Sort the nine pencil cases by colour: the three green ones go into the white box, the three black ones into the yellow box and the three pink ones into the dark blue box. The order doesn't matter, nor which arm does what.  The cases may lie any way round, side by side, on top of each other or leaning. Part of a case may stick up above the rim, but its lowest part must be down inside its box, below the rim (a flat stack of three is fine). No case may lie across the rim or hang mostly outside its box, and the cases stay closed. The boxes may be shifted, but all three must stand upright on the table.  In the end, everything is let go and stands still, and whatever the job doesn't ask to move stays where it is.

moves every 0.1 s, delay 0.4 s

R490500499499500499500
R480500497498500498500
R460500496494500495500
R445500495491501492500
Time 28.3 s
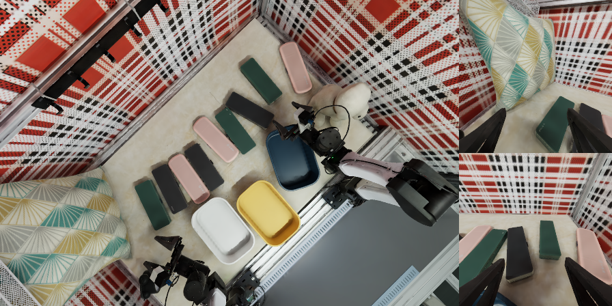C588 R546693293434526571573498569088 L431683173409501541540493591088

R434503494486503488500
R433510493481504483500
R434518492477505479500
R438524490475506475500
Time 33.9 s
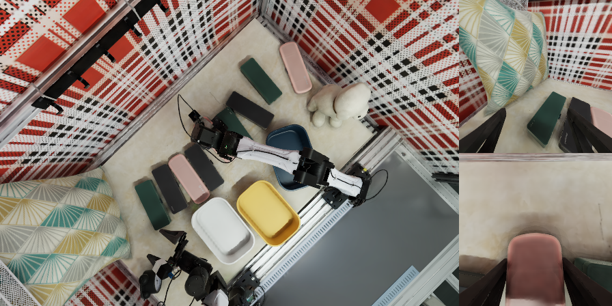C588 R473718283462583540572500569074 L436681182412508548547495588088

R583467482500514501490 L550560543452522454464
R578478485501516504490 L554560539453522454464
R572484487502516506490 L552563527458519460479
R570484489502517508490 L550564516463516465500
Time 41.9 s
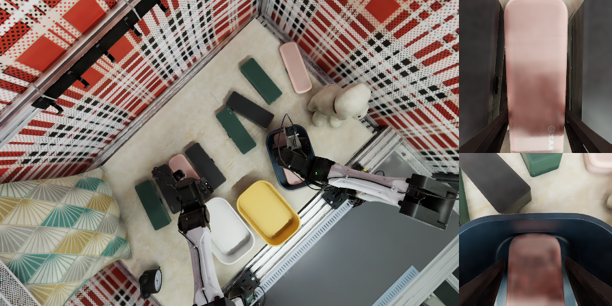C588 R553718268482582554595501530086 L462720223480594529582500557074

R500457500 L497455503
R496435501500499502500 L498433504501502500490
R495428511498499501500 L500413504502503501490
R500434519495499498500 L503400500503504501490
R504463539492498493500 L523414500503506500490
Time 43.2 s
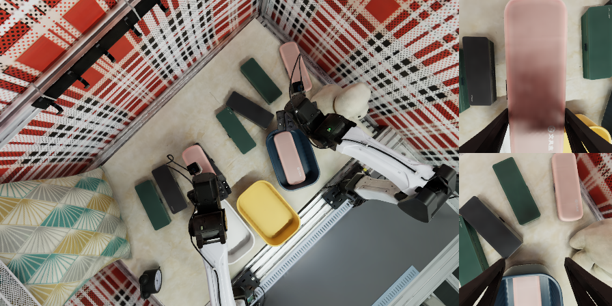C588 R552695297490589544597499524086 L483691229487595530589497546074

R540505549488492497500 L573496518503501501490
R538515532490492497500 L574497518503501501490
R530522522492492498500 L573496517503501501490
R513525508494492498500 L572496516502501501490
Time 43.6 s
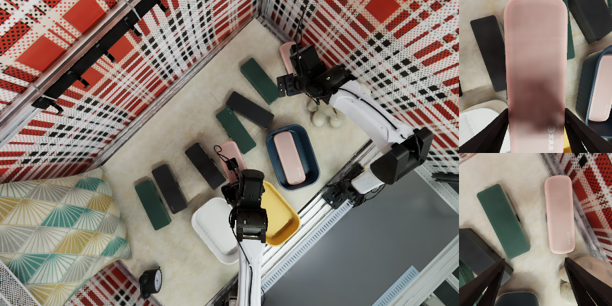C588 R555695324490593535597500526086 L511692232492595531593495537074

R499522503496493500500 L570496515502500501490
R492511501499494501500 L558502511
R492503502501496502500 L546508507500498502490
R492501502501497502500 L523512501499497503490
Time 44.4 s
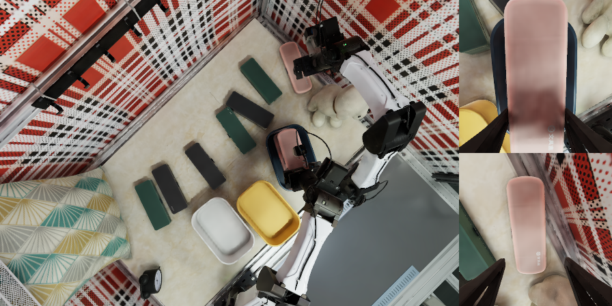C588 R571704338494597525595499530086 L561697242499594535596492527074

R495502500 L495491505503498502490
R496502499 L495490505503498502490
R497501499 L496491505503498502490
R498500500 L497492503503498501490
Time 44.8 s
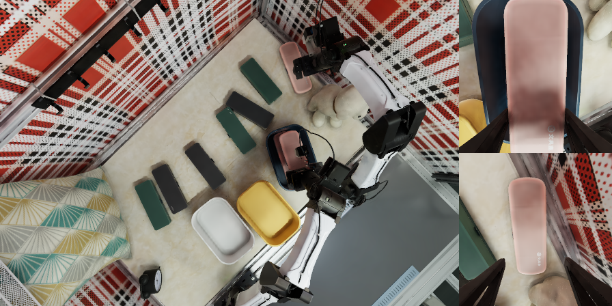C588 R571704339493597525595499531086 L562702241497595532596494528074

L497497501
L497499500
hold
hold
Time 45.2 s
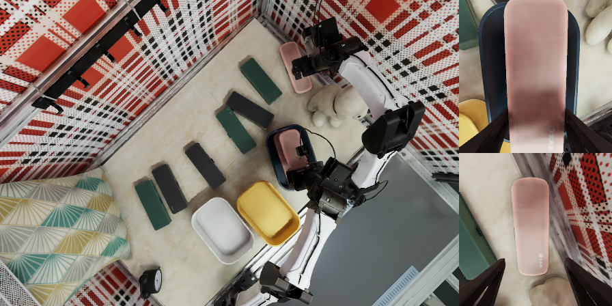C588 R570705338492597525595500532086 L562700242496594534596494529074

hold
hold
L501496500
L501495501
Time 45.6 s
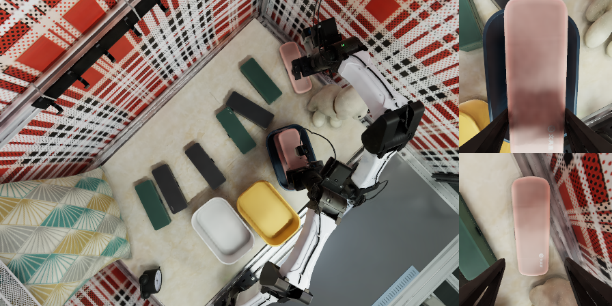C588 R570705338492597524595500533086 L562700242495594535595494530074

L501495501
L501495501
L501495500
L501496500
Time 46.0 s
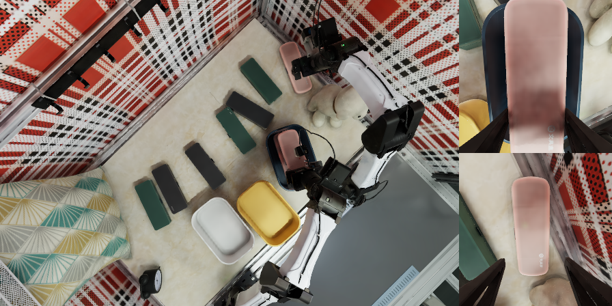C588 R570705338492597524595500533086 L561700242494594534595495530074

L501496500
L501495500
L501495500
L501495500
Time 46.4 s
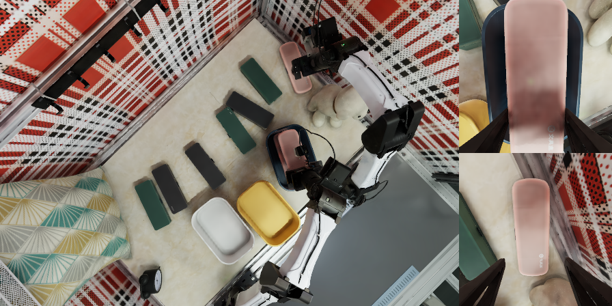C588 R570705339492597525595500533086 L561701242494594534595495530074

L500496500
L500498500
hold
hold
L500502500
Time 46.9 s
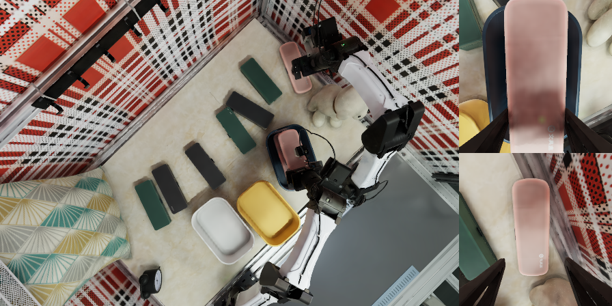C588 R570705339492597525595500533086 L561700242495594535595494530074

L500502500
R498508499 L500511501499501501490
R496517499 L501520503499501502490
R496523499 L501530503498501504490
R497529498 L500537504498501505490
R498525498 L499540504498500505490
R499517500 L497545502497500506490
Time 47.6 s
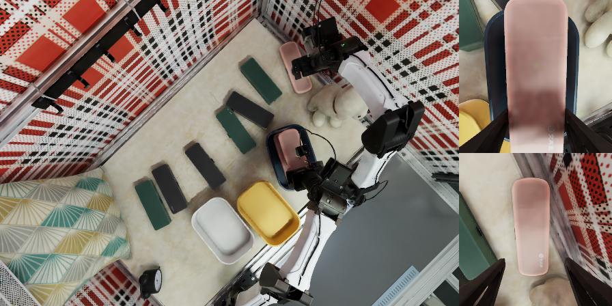C588 R569705339492597525595500533086 L561699242495593535595494530074

R499509501 L497540501497500506490
R499506501 L498533501497500505490
R500506499 L499526502498501504490
R500507498 L499523501498501504490
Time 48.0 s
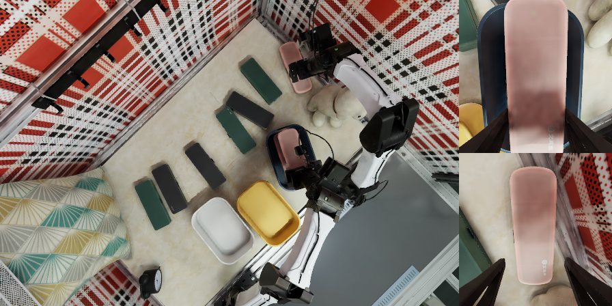C588 R569711338492597524594500533086 L561703243494593536595494530074

R500506498 L499524500497501504490
R500503499 L498524498497501504490
L498524498496501504490
L498521498497501504490
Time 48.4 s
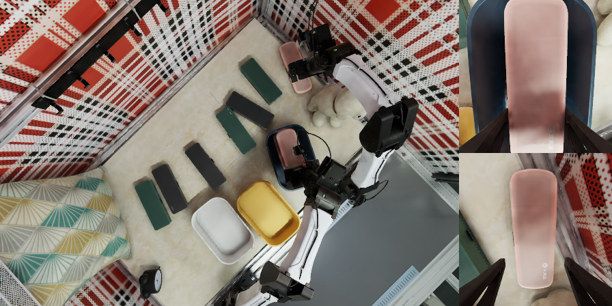C588 R568712338492597525594500533086 L561707244493593536595495530074

L499514498497501503490
L500504499
L501496500
L501496500
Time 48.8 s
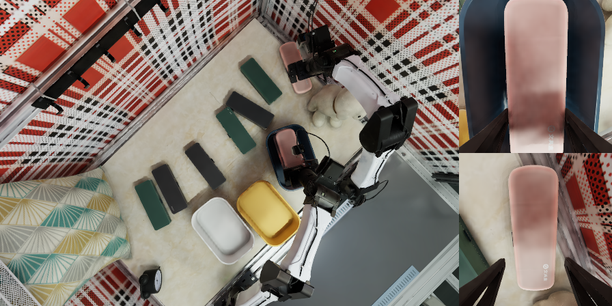C588 R568713338492597525594500533086 L561710244492593535595497530074

L501496500
L501496500
L501496500
L501497500
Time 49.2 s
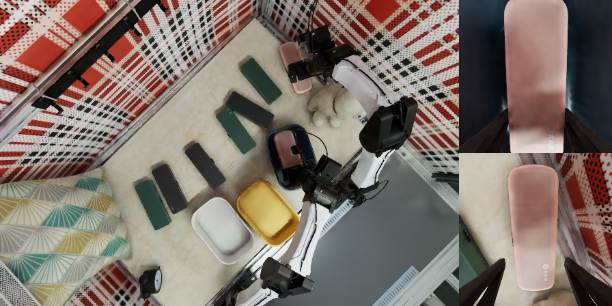C588 R568713338492597525595500533087 L560714243490594533596500530074

hold
hold
hold
hold
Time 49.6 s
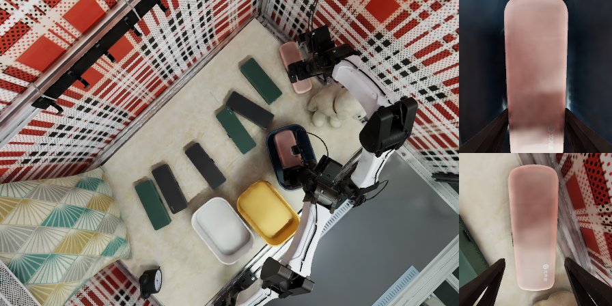C588 R568713338492597525595500533087 L561713243490594533596500529074

R500507500
R500514500
R500519500
R499519502
R498511504
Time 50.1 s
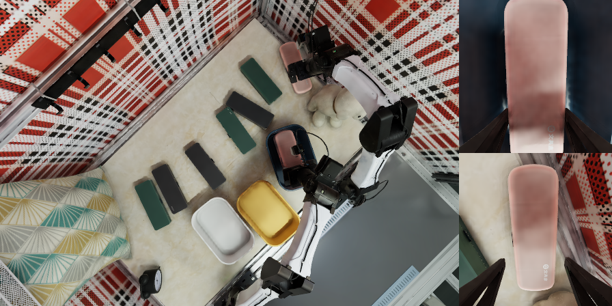C588 R568713338492597525595500533087 L561713243490594533596500529074

R497505506
R497500506503500501500
R498498505
R499498503
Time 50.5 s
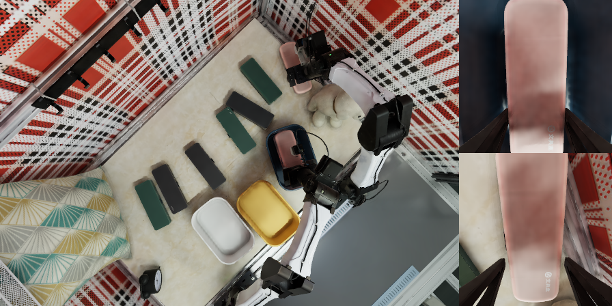C588 R569720337493597522594500533087 L561713243490594533596500529074

R499499502
R499499502
R499498503
R499498503
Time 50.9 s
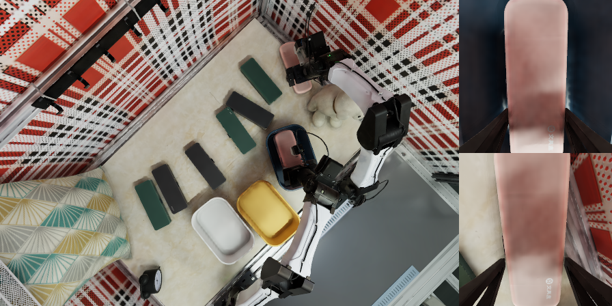C588 R569720338492597523594500533087 L561713243490594533596500529074

R499498502
R499498502501500501471 L500500501501500500514
R500498501500500500471 L500500500501500500514
R500498501500500500484 L500500500500500500512
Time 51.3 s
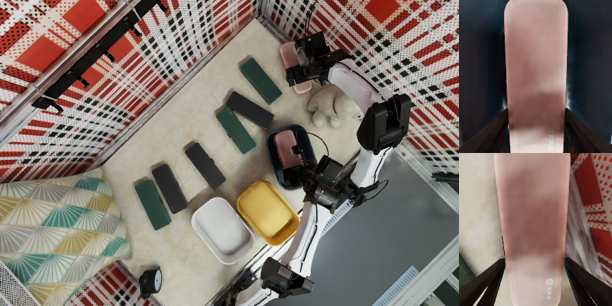C588 R569721338492597524594500533087 L561713243490594533596500529074

R500498501500500500484
R500498501500500500484
hold
R500487500 L499490499501500500500
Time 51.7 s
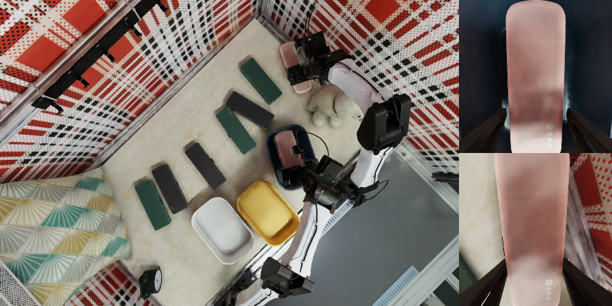C588 R568721338492597524594500533074 L561713244490594534596500529087

R500475501 L499479499502500499500
R497451496 L499456499504499498500
R495431491 L499432499507498496500
R485424468 L485424499507497496500
R475422448 L470427496506495497500
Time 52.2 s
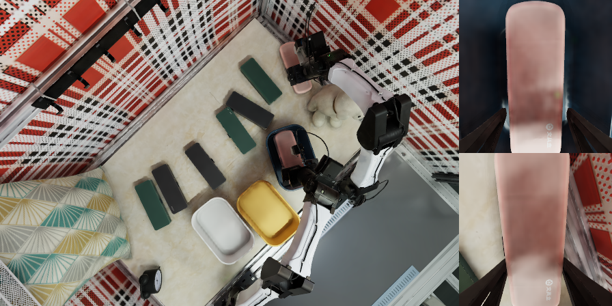C588 R568720338492597523594500533074 L561713244490594534596500529087

R468440428 L443455493499492499500
R465464417501502501490 L421481493494490501500
R476487412499504499490 L406502492490489501500
R485495415500507499490 L406510490489489500500
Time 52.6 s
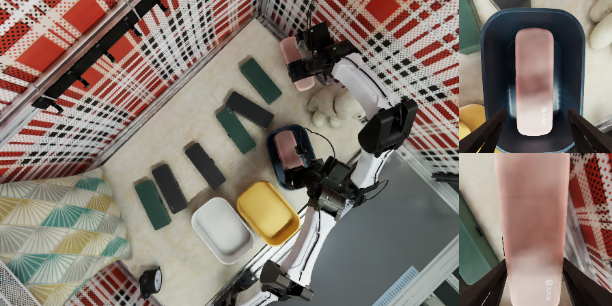C588 R565706335492597523594500533074 L561699244492592537595496530087

R497493419502508500490 L415507491493491498500
R503488422505508503490 L422501492497492496500
R512486423506508504490 L424497494500493496500
R517487424506508504490 L423495497502493496500
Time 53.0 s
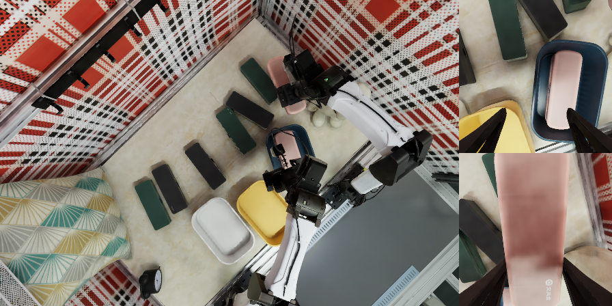C588 R552696307491598520593500538074 L537693242486594532591500541087

R522491425505508503490 L423498498502494496500
R526494425504508502490 L424503497501495496500
R527502435503508500490 L436509498501497497500
R527508445503509500490 L447514498501499497500
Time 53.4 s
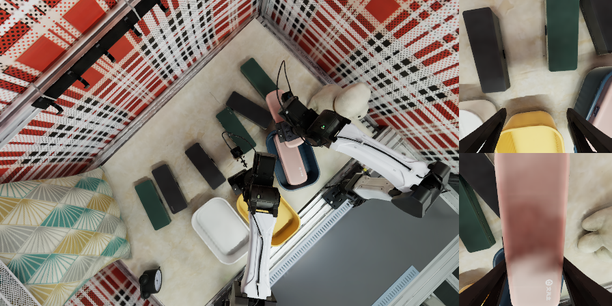C588 R552695277492598520593500537074 L509697239483596522585503553087

R521515469503510499490 L469519500501501497500
R516518486503509499490 L485523501500503497500
R510511500504508500490 L497519502500503497500
R505504505504506502490 L501515503500503497500
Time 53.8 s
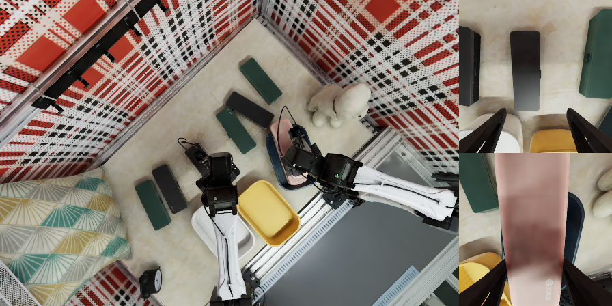C588 R556695251489597521593502538074 L483698238482596521579502561087

R502499506504504502490 L501512502500502497500
R503498506504502502490 L501511501499501497500
R504499506504502501490 L501511500499501497500
R504499505504501501490 L502511499499501497500
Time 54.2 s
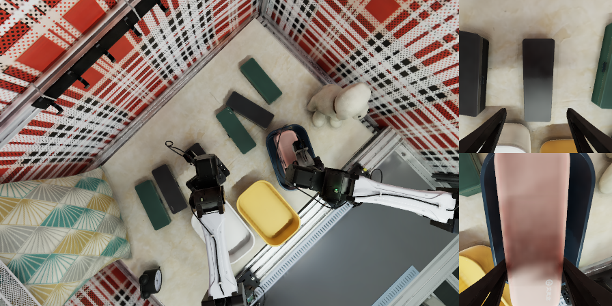C588 R560700243493598520595500533074 L476701238482596522579501561087

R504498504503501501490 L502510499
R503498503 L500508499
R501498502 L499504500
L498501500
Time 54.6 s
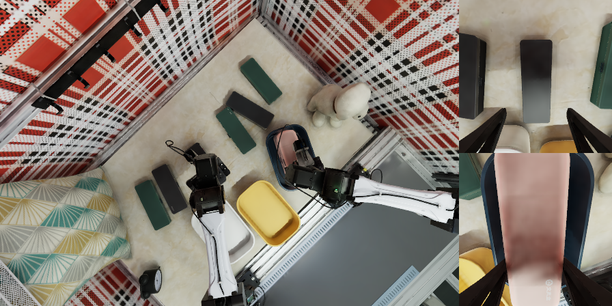C588 R560700244492597522595501531074 L477702239483596523580500560087

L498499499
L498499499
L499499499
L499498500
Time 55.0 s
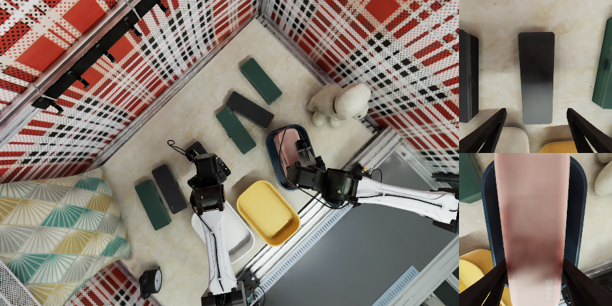C588 R561699245491597524595501530074 L478705238485596522581499559087

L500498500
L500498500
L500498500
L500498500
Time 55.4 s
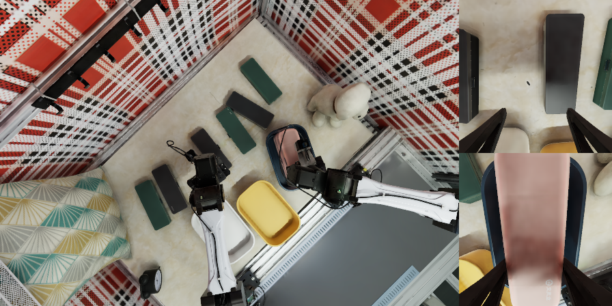C588 R561699245491597524595501530074 L477705238485596522581499559087

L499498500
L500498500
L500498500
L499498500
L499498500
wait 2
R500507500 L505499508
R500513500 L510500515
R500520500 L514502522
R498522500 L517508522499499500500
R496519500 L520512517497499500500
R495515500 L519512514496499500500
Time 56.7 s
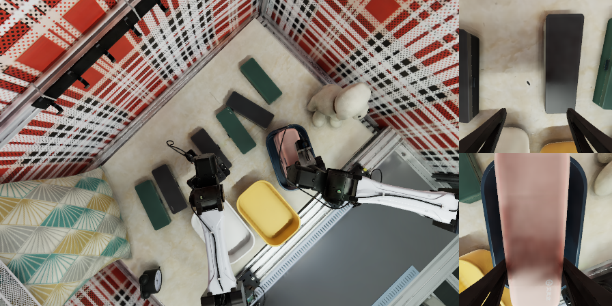C588 R561700245491597524595501530074 L477704239485596522581499559087

R494509501 L514511511497498501500
R495506501 L510510509498498501500
R496503500 L506515505497498501500
R498502500 L504518504
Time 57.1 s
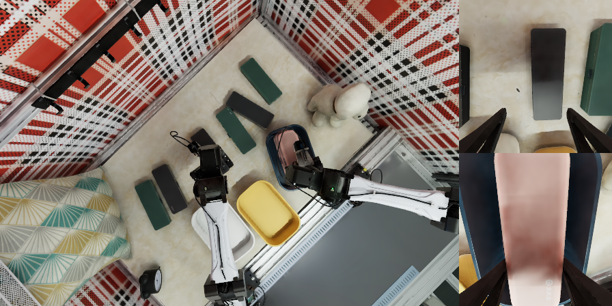C588 R562707244493597524595499530074 L480704246485596524581498559087

R499502500 L503518504
L504515503
L504511503
L504508504
